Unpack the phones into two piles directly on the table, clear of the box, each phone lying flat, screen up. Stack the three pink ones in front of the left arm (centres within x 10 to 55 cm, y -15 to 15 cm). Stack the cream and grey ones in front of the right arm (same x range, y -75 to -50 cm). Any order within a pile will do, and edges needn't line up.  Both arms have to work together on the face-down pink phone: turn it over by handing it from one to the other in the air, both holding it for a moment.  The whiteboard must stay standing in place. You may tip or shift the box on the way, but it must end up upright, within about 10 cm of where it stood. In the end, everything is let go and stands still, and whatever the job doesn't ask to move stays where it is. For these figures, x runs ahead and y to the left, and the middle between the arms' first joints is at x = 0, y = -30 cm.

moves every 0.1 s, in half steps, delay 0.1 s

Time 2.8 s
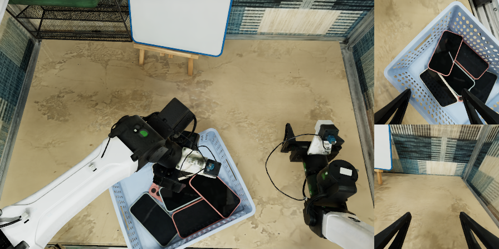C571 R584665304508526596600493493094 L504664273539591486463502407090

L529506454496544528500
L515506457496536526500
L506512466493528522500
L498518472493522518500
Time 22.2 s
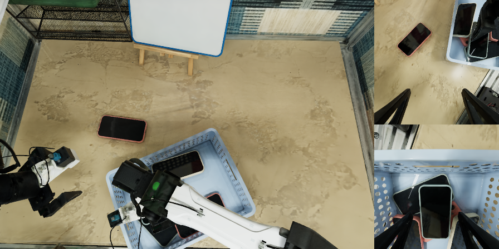C571 R475680251480598492460500592088 L428660268543587525555497417093

R498496502
R498496502
hold
hold
hold
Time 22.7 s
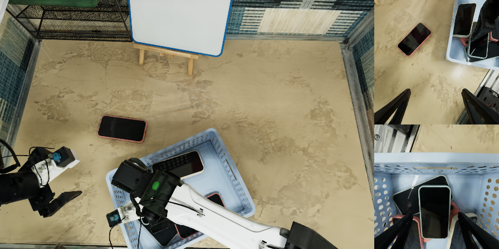C571 R475680251479597492460499591088 L428660268543587525555497417093

hold
R502516496502500500505
R501534490504498500505
R503550490
R507558490
R504550496
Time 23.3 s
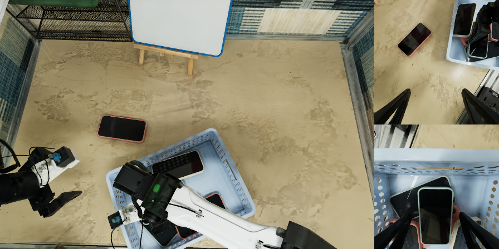C571 R475683250479597492459499591092 L428660268543587525555497417093

R502546500
R504536500
R506528500
R508522501
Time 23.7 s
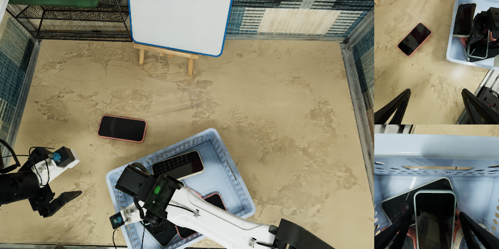C571 R474687250477597493459497591092 L428660268543587525555497417093

R508522501
R510522499502500494500
R510520499502500494500
R510516499
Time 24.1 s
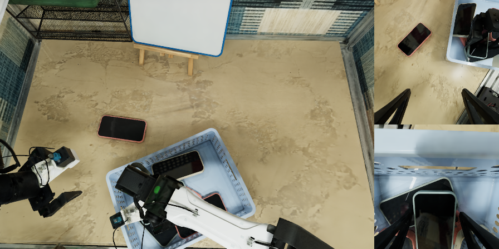C571 R474688250477597493459497591092 L428660268543587525555497417093

R510516499
R512516499502500494472
R510516499500500494472
R510514497500500496485
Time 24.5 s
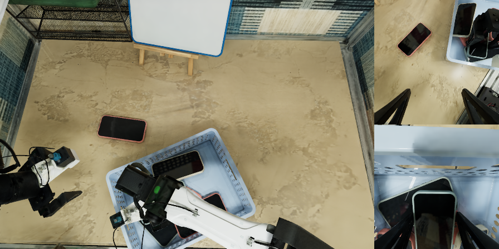C571 R474688250478597493459497591077 L428660268543587525555497417093

R508514498500500496490
R508514498500500496490
R508514498500500496490
R502496494
R493478490
R489438489
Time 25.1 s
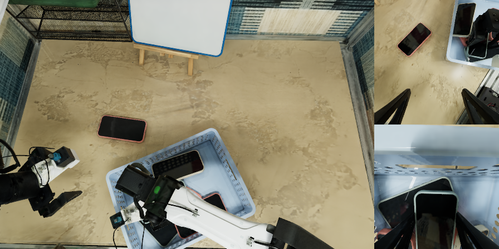C571 R474688250478597493459497591075 L428660268543587525555497417093

R485398491
R487402491
R492422495
R504452494
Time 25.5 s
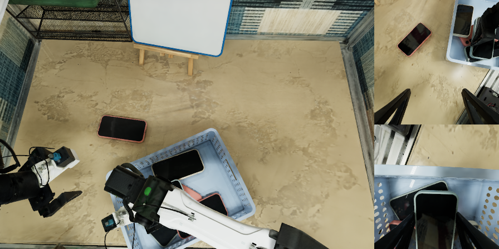C571 R471681250480598494457497590075 L428660268543587525555497417093

R504458496
R496456498500504506490
R490456501500504508490
R488456501501504510490
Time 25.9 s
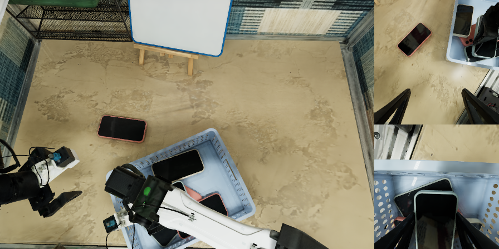C571 R474681249484598492457500590075 L428660268543587525555497417093

R486460503503502510490
R492470500502500508490
R494482498
R498496496
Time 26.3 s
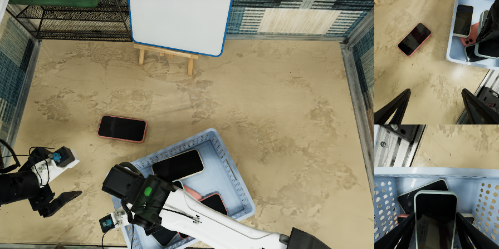C571 R472676249480598494459497591075 L428660268543587525555497417093

R498502496
R498504498
hold
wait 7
R521496513500504500490
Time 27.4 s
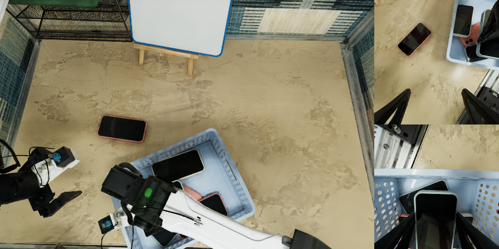C571 R472675249480598494458497591075 L428660268543587525555497417093

R542488523500510500490
R566480534500516500490
R583470545500518500490
R589464549500520500490
R568472534500514500490
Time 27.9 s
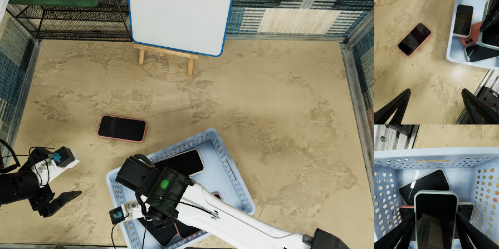C571 R480672254479598495465497594075 L428660268543587525555497417093

R572480526498512496490
R578486525498512494490
R590484528496514494490
R580486525498512496490
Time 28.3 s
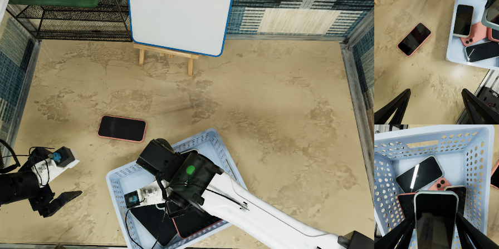C571 R489668260478597497473497596075 L428660268543587525555497417093

R580486525498512496490
R582488523498512496490
R590490526496514494490
R578494523498510494490
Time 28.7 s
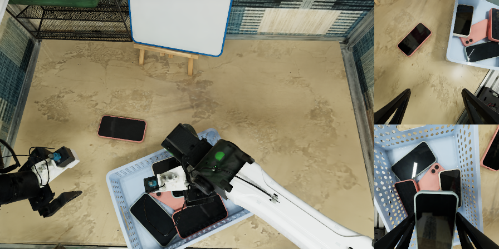C571 R500664266477597499482496598075 L428660268543587525555497417093

R578496523498510496490
R581500521496510496490
R592502524496514496490
R579502521496512496490
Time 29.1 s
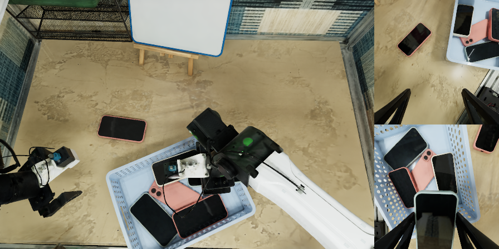C571 R511662272477597501490496599075 L428660268543587525555497417093

R577504519496510496490
R577506519496510496490
R585508521496512496490
R575506515496510496490
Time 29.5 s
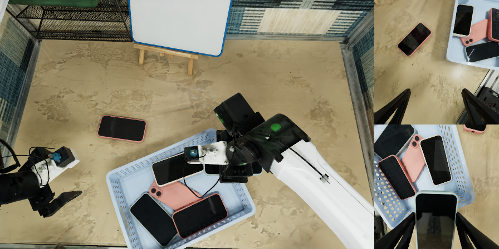C571 R522662279478597503498496600075 L428660268543587525555497417093

R575510513496510496490
R575512515496510496490
R583516519494512496490
R573516515496510496490
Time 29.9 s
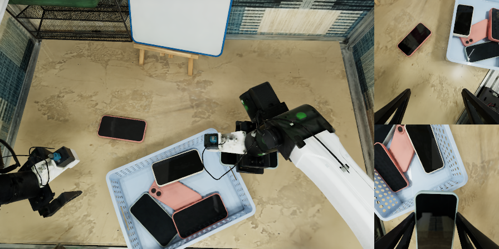C571 R533662285479598505506496600075 L428660268543587525555497417093

R567532512494510496490
R565546512494508498490
R569562518492510499490
R559556516494508498490
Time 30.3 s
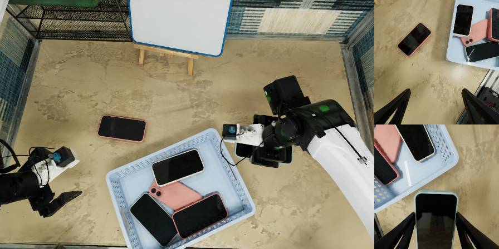C571 R542663288479598507513496599075 L428660268543587525555497417093

R547570515494506498490
R539584510494504498490
R541596509494506498490
R543604511494506498490
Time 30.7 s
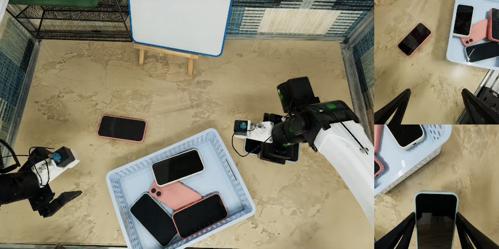C571 R551672292480598507519497598075 L428660268543587525555497417093

R539604514496506498490
R525590510
R516578503
R510558499
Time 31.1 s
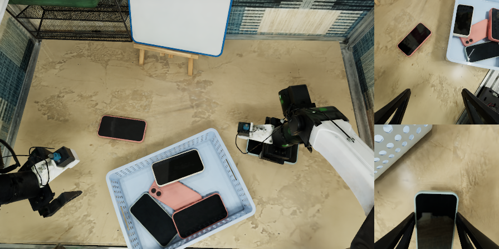C571 R555685294481598506522498598075 L428660268543587525555497417093

R510548495
R509538491
R511532487
R511528483492500499508
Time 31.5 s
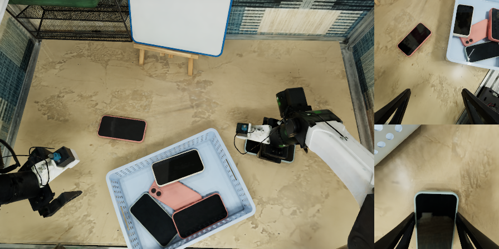C571 R555689296481598509522496598075 L428660268543587525555497417093

R511528481492500499500
R511528479492500499519
R513530479492500499519
R511500479490502499512
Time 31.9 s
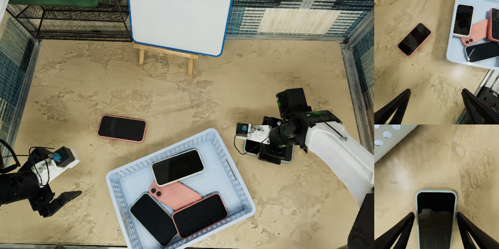C571 R555690296481598509521495598087 L428660268543587525555497417093

R507468486492500500500
R490428475492492495500
R476396463493484490500
R458386438491472485500
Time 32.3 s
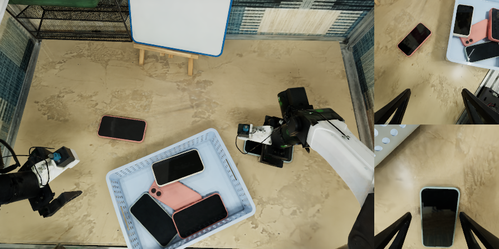C571 R556689295481598505521499598093 L428660268543587525555497417093

R445394417489462479500
R448424405484462473460
R460446402482464469460
R479462421486472473475
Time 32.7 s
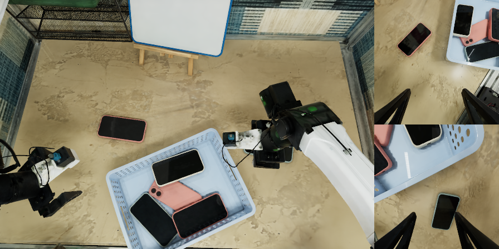C571 R545672288486599502504498600075 L428660268543587525555497417093

R479468427490474473479
R476470429494472472481
R478472441497476476491
R474478441499474476483
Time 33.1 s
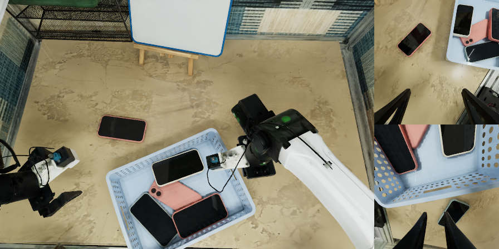C571 R538670276497600494486505599034 L428660268543587525555497417093

R474482439498474474483
R481484449501478476491
R477498447499476476483
R479512451500478474483
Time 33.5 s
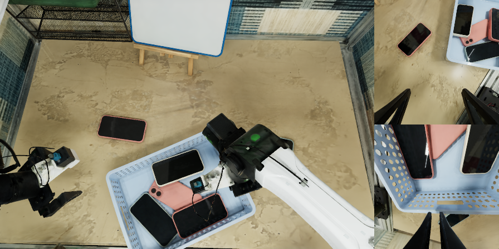C571 R529669266508599494468508594012 L428660268543587525555497417093

R483520455499482476495
R494536466499488478500
R513544481499496484500
R521548491499500486500
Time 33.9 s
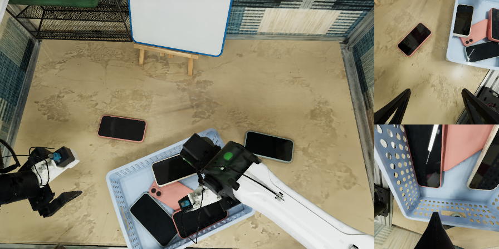C571 R524671259515599495459511590000 L428660268543587525555497417093

R518542497501502490500
R512536501501502492500
R510530501501502492500
R512528499501502492500
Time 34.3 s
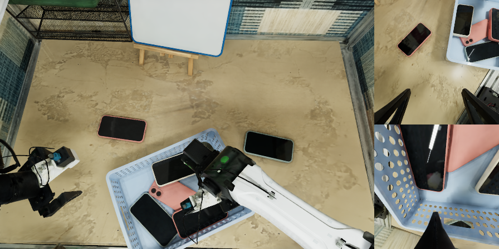C571 R525677258517598494459512590000 L428660268543587525555497417093

R514526499501502492500
R514526497500502492500
R514526497500500492500
R514520497500500492500
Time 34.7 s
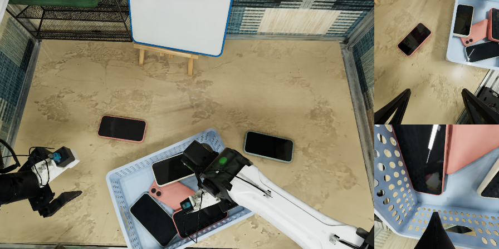C571 R525680259516599495459511591000 L428660268543587525555497417093

R516516495500500492500
R514510497500502492500
R516508495500502492500
R516508495499500490500
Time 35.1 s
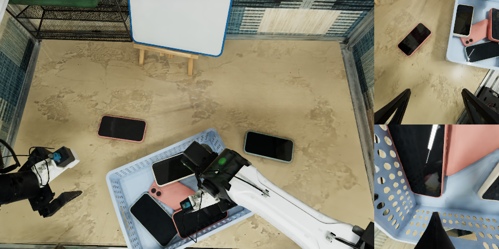C571 R525682259516599495459511591000 L428660268543587525555497417093

R516506495499500490500
R514506495500500492500
R512504495498502494500
R510502495
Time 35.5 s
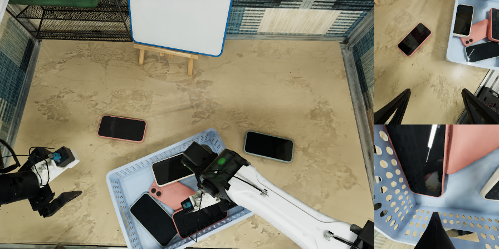C571 R526682259518598496460512591000 L428660268543587525555497417093

R506500496
R504498496
R504498496
hold
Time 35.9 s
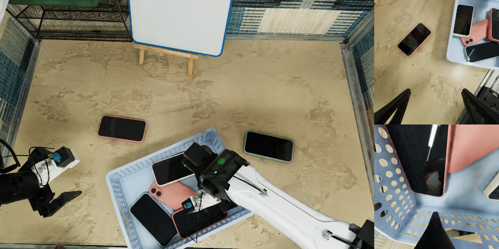C571 R526683258519598495460513591000 L428660268543587525555497417093

hold
hold
hold
R500518496500498500500
R502536494
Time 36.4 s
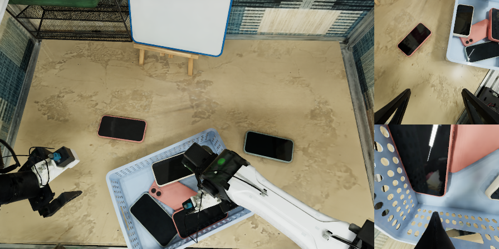C571 R527683258520598494460513591000 L428660268543587525555497417093

R502550494
R494554500
R486544507506498506500
R483532511508498507500
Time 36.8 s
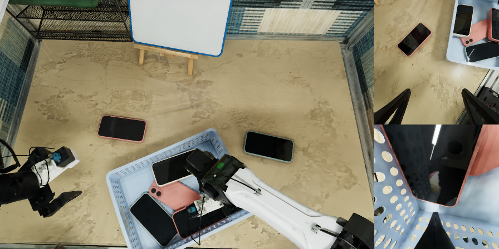C571 R530689255523597491461517590000 L428660268543587525555497417093

R481518513508498507500
R483510511506498508500
R485506509506498506500
R488504507504498504500
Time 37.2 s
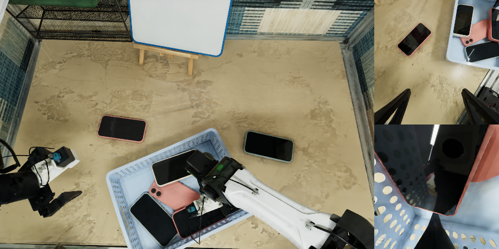C571 R529692256522597493460515591000 L428660268543587525555497417093

R474504500499500514500
R458502495495502522500
R443500490494502526500
R435496486492502527500
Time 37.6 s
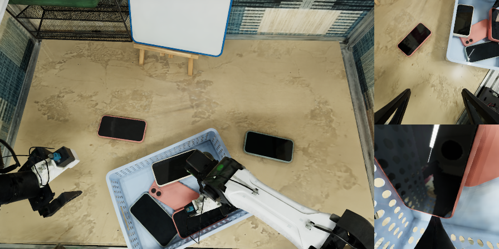C571 R527693256518598492460514591000 L428660268543587525555497417093

R427494487493502520500
R417492493495502518500
R414490497497502514500
R420490499499502512500
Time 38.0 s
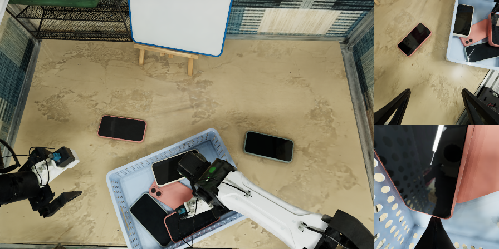C571 R519692254513599490460514590000 L428660268543587525555497417093

R434490498499502510500
R448492497497502508500
R468468498496502506500
R482444499496502506500
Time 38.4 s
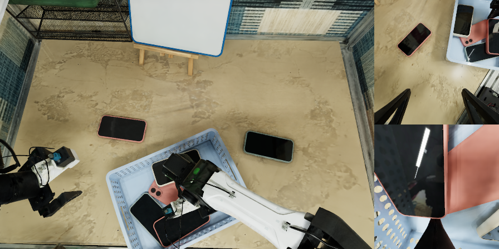C571 R512692254510599491459513590000 L428660268543587525555497417093

R492436527502502506500
R501436552506500506500
R506440570510500507500
R513452585514498505500
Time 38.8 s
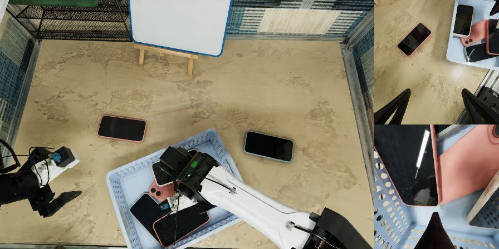C571 R510686258509599491461512591000 L428660268543587525555497417093

R515464585516496503500
R513472579514494501500
R510482569512494499500
R508498558510494497500
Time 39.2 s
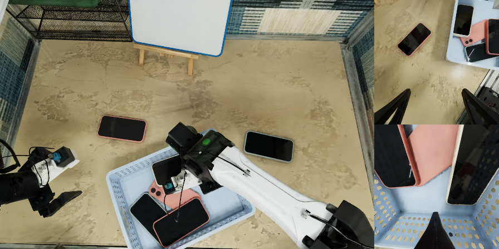C571 R512680271507600498462505592000 L428660268543587525555497417093

R505506546508494500500
R502508540508494500500
R498506540508496503500
R495502540510496503500
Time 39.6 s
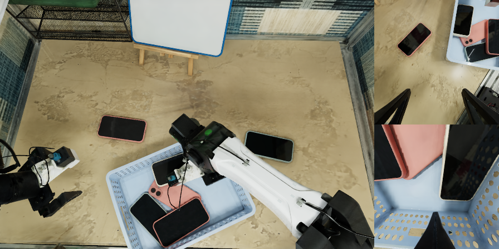C571 R515682275510599499461505592000 L428660268543587525555497417093

R493500541510496505500
R490500539510496505500
R490502539508498505500
R490502537508498505500
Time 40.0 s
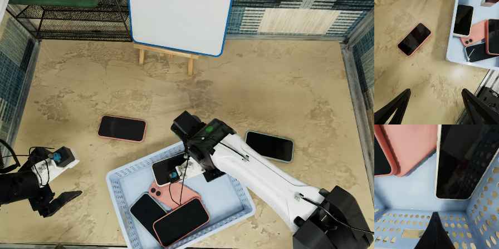C571 R515683278511599501460504592000 L428660268543587525555497417093

R490500533508498505500
R490496527508498505500
R489494523506498506500
R491492521506498506500
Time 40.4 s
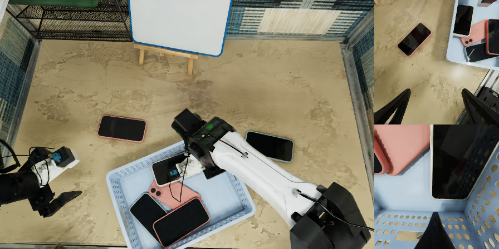C571 R515684280510599502460503592000 L428660268543587525555497417093

R491492521506498506500
R491492521506498506500
R491494519506498504500
R493496512
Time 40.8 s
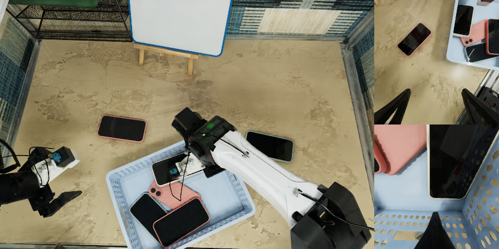C571 R515684281509600503459501591000 L428660268543587525555497417093

R496498506
hold
hold
hold
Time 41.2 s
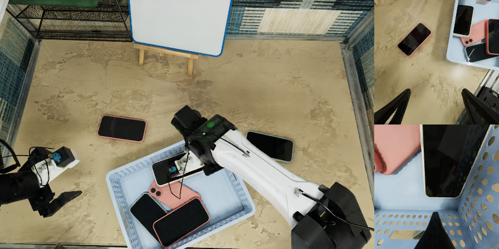C571 R514683283508600505459499591000 L428660268543587525555497417093

R500518500
R500534500
R502548498
R506558494
R506550494
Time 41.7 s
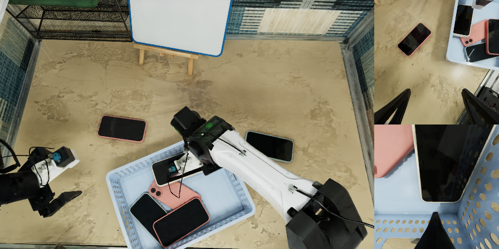C571 R514687283508600505459498591000 L428660268543587525555497417093

R504538496
R502522498
R504512496
R506510494
